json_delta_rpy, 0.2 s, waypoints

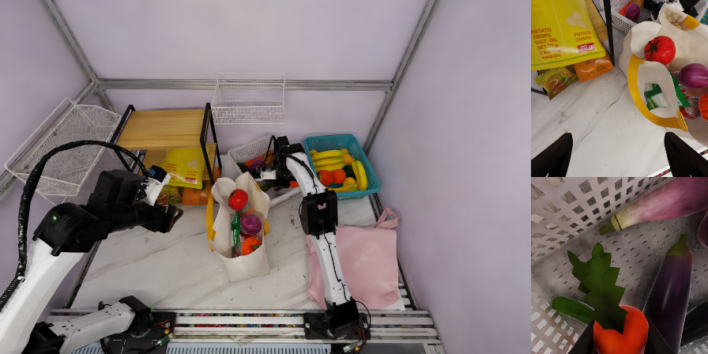R 510 -127 62, 14 20 -97, 99 2 14, 36. L 235 192 319, 61 -25 -75, -39 -92 -1, 79. Camera -108 -78 883, 63 0 -78, 0 -100 1

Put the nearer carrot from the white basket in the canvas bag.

{"right": {"position": {"x": -8.0, "y": -4.6, "z": 72.3}, "rotation": {"roll": 4.1, "pitch": -3.7, "yaw": -6.1}, "grip": 0.33}, "left": {"position": {"x": 0.0, "y": 0.2, "z": 0.2}, "rotation": {"roll": 0.0, "pitch": -0.1, "yaw": 0.0}, "grip": 0.86}}
